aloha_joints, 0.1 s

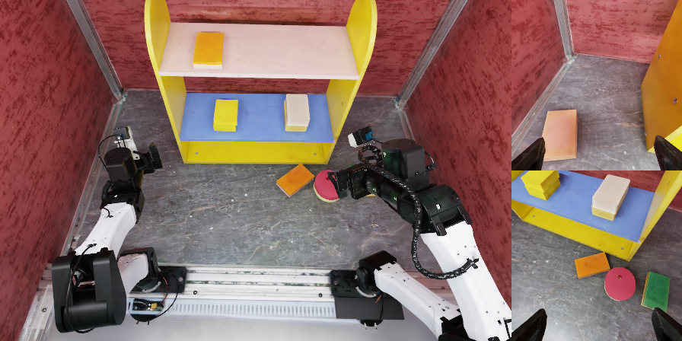R joints 23 44 62 -57 -3 -1, 210 -208 292, 70 33 -64, 43 -90 0, 90. L joints 9 58 22 16 -3 -3, 334 366 177, 92 20 -35, 22 -97 2, 91. Camera -191 22 923, 53 -1 -85, 2 -100 2
[0.165, 1.008, 0.386, 0.275, -0.053, -0.055, 0.99, 0.398, 0.771, 1.083, -0.996, -0.048, -0.016, 0.99]

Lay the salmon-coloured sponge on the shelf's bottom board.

[0.249, 1.142, 0.293, 0.499, 0.010, -0.022, 1.00, 0.398, 0.771, 1.083, -0.996, -0.048, -0.016, 1.00]
